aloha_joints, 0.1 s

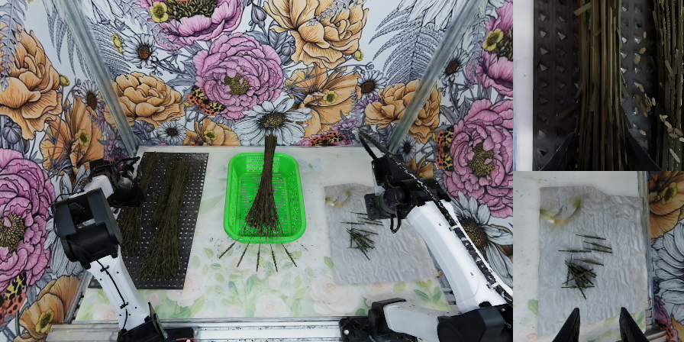R joints 6 69 71 -67 19 3, 266 -333 223, 41 -29 -86, -9 -96 28, 37. L joints 23 121 86 -36 18 23, 452 444 38, 42 -16 -89, -7 -99 14, 45. Camera -134 60 865, 65 -5 -76, -6 -100 2
[0.410, 2.112, 1.506, -0.627, 0.312, 0.395, 0.48, 0.099, 1.212, 1.235, -1.176, 0.338, 0.058, 0.39]

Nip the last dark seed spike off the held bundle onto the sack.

[0.408, 2.125, 1.472, -0.553, 0.357, 0.413, 0.08, 0.107, 1.222, 1.249, -1.201, 0.401, 0.177, 0.41]
